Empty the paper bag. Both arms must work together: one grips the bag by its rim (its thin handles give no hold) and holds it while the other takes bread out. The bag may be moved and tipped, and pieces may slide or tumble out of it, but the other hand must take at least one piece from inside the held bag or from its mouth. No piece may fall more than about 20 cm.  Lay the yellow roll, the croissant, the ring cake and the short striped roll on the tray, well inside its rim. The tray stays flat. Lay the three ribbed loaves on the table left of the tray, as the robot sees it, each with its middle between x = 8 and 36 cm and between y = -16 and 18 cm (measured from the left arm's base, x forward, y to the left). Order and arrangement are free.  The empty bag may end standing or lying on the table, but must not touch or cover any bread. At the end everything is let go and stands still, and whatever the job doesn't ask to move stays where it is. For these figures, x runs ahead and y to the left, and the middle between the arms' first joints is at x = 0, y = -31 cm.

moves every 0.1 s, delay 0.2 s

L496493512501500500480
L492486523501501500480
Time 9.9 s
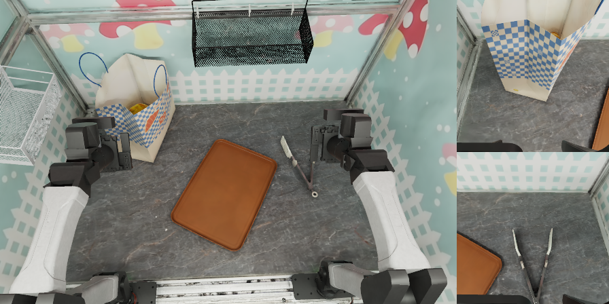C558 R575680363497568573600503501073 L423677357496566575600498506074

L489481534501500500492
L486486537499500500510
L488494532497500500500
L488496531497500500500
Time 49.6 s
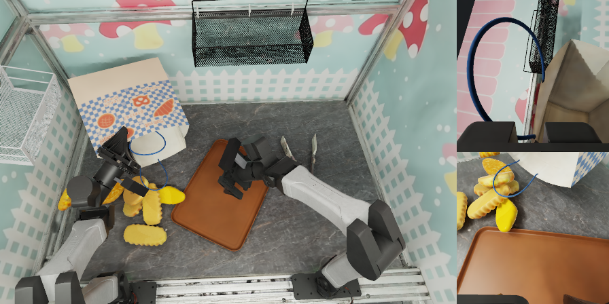C558 R504705350430567524535503594075 L432654370548475584522596516003

L488516522480488474497
L488517520480488475497
L487519519480488475497
L487519518480488475497
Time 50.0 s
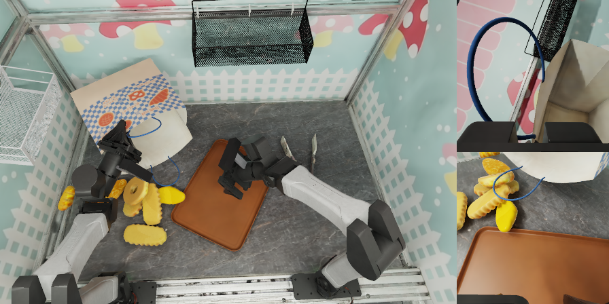C558 R504705350430567524535503594075 L430653376534478591542591507003

L488520517480487475497
L488520516480487475497
L489520515480487476497
L489521514480487476497
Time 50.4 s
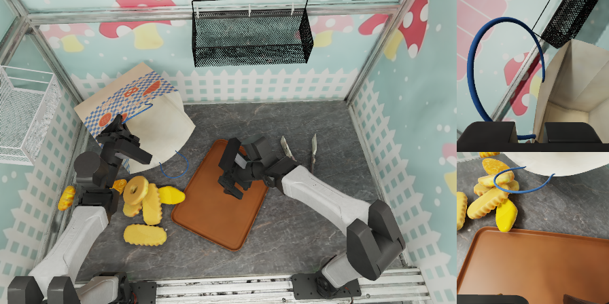C558 R504705350430567524535503594075 L427652380520484597560580501003

L490522513480487476497
L491524511480487476497
L491525511480487476497
L492526510480487476497
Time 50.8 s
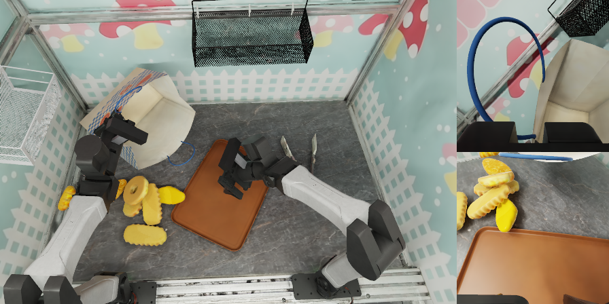C558 R504705350430567524535503594075 L424651383506494600575566500003

L493526510480486476497
L494527509481486476497
L495527508481486476497
L496529507481486477497
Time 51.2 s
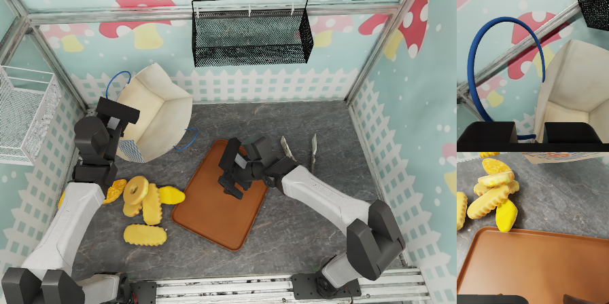C558 R504705350430567524535503594075 L421651387494507600588548502003

L497529507481486477497
L497530508481486477497
L498531508481485477497
L498533508482485477497
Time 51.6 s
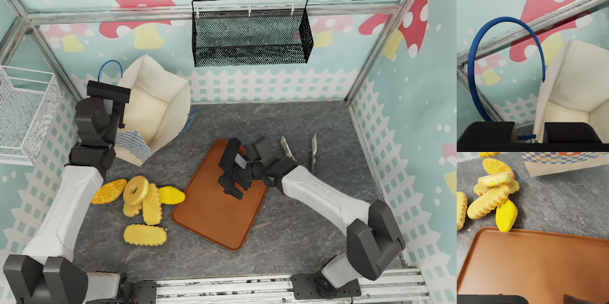C558 R504705350430567524535503594075 L420653390485521597595530508003

L499535508482485477497
L499535510483485477497
L498534513485485477497
L497533520488485479497
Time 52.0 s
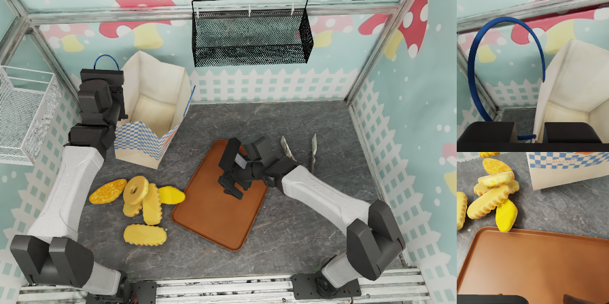C558 R504705350430567524535503594075 L420656394481536591598511516003

L497532525490487480497
L497534529493489484497
L497535527495491487497
L499532521496493490497
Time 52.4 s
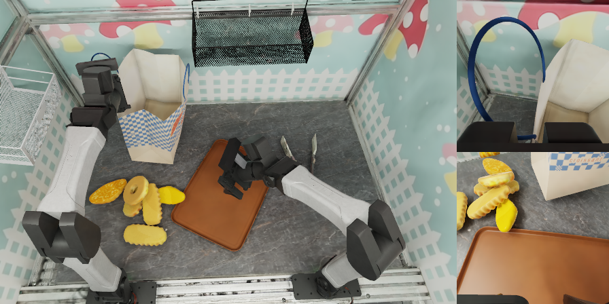C558 R504705350430567524535503594075 L419661402478545586596496527003

L500530516496495493497
L499525512497496495497
L498524510498497496497
L498522509498497496497
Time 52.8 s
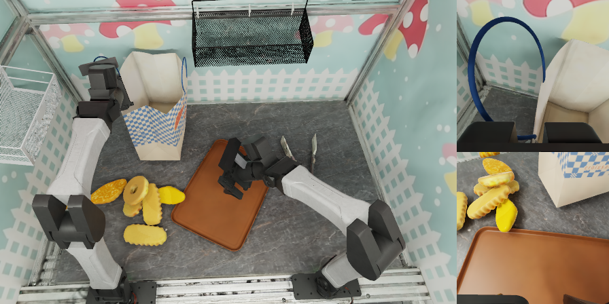C558 R504705350430567524535503594075 L419668407477550584595492531003

L498523508498497497497
L498525508497498497497
L498527507496498497497
L498529506496498497497
